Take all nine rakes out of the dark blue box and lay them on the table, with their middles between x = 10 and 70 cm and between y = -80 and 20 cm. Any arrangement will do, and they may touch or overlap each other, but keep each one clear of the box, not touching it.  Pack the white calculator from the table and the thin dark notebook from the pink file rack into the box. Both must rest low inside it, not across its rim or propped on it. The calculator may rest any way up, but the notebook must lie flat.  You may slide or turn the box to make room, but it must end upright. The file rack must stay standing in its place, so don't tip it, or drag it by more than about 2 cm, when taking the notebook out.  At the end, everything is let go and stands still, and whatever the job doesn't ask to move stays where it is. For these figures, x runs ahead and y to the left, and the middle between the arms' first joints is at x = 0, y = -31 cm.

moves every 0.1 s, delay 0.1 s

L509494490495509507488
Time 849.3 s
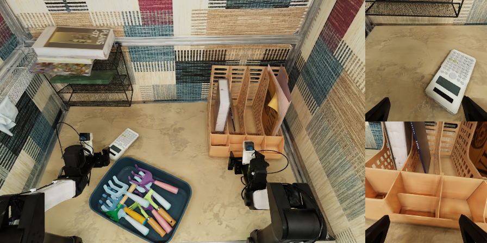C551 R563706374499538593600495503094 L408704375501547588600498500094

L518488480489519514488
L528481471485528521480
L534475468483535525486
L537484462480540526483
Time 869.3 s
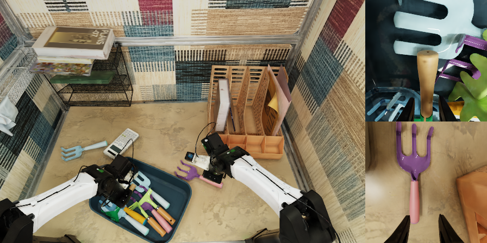C551 R528703348492595530539475589039 L441716326508599513586499449031

L505507507
L504504505
L503504503500501499470
L502504501500501500470
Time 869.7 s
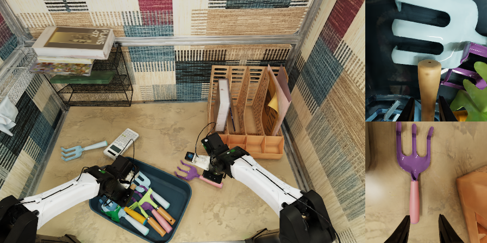C551 R528703348492595530539475589039 L442717327510598515586499450023

L502504500499501500486
L502504500499501500485
L502503500499501500485
L502493500
L502482500
L501469499
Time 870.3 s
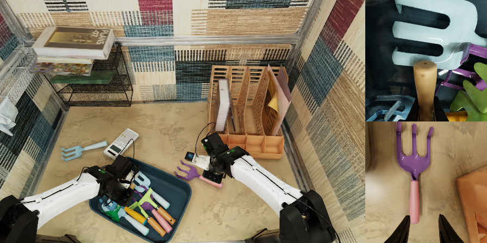C551 R528703348492595530539475589039 L442717327510598515586499449016

L501458498
L497447493
L493441486
L491445483
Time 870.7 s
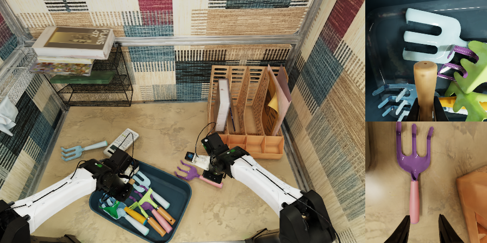C551 R528703348492595530539475589039 L443706328510598515586499449016

L490453481
L491470483497501502490
L493483486497501502490
L496489491
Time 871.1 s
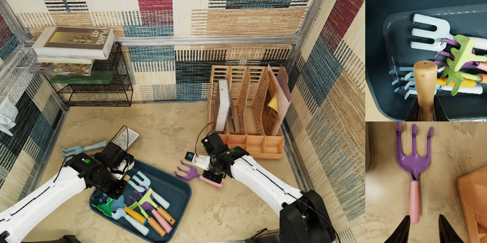C551 R528703348492595530539475589039 L440695325510598514586499449016

L498490495
L499489497
L500489498
L500490499
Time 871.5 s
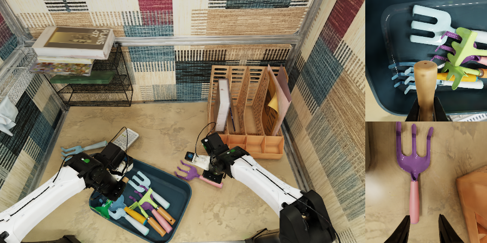C551 R528703348492595531539475589039 L440694323509599513586499449016

L500493500
L500497500
hold
hold
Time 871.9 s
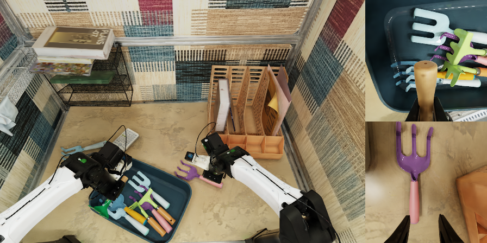C551 R528703348492595531539475589039 L440692323510599514586499449016

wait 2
L485500501498498501490
L470500502496497502490
L446501502493495504490
L431501501490496505490
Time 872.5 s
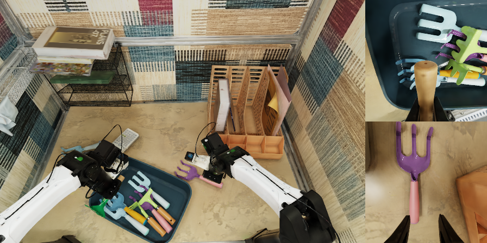C551 R528703348492595531539475589039 L432692325507599512589499454016

L426508499487497506490
L427516497485499506490
L437536496487504504490
L443550497492506502490
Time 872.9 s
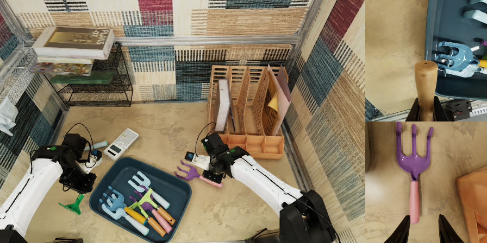C551 R528703348492595531539475589039 L408695326502600501593499464016

R488495490497502501500 L457561497496508500490
R476491480495504503500 L466564501498507500490
R458488464491507504500 L480556506501507500490
R448491450487511504500 L487547508503505501490
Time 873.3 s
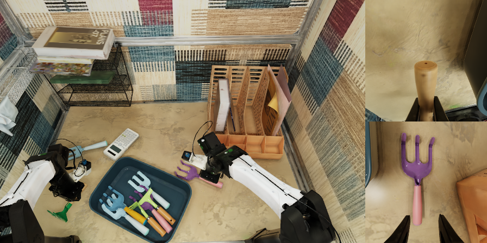C551 R520699345488595530540477589039 L396713324502600494592496461016

R445498443484516501500 L493532507503503501490
R447506442482520498500 L496522504
R450515442481523496500 L497514501501500500525
R452518444482524495500 L498511497499500500525
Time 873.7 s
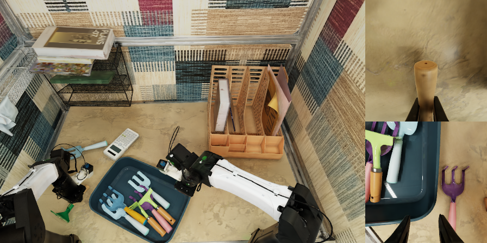C551 R499696329484597519545490589039 L395719327501600499591498458018

R460517452485522495500 L499511494498499500520
R467515459487520495500 L500511492497499499500
R486511475492516495500 L500499491496499499500
R499509487495512495500 L500486491496499499500
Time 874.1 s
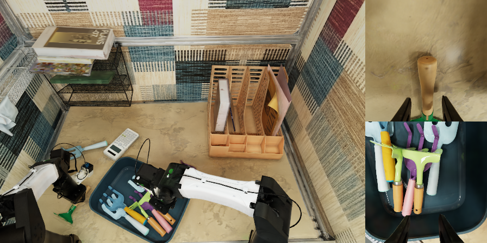C551 R481699313487599508559501581039 L394719328501600501590500457040

R508508494497508495500 L501466492496499499500
R508507497498505495500 L500448495
R507507497498503495500 L500446494
R507507497498502495500 L502453489497499499500
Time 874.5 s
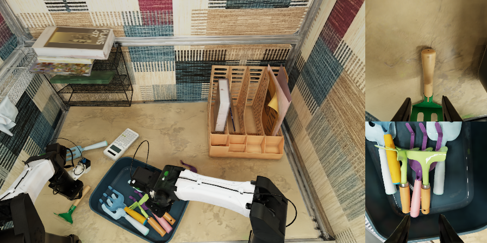C551 R481699313488599507564503577039 L393706330500600503590501457040

R506507498499501496500 L503475484494499499500
R504505498499500497500 L503490484493499498500
R502503499 L502498487494499499500
R502503499 L501498492497499499500
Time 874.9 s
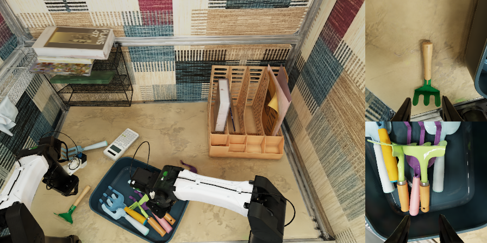C551 R483700312491599505565502576039 L394700327501600499590498457040

R501502499 L500498495
L499498496
L499498497
L499498499
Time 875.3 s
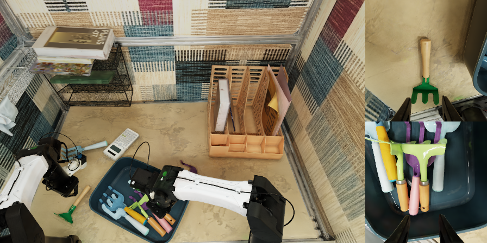C551 R483701312491600505565502576039 L394700326502600498591498458040

hold
hold
hold
hold
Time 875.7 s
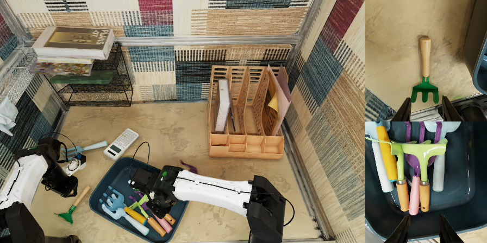C551 R483701312491600505565502576039 L394700326502600498591498458040

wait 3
R492510507500499500493
R483519513500498500493
R473529520500497500490
R467531525501497502494
R470524523502498505500
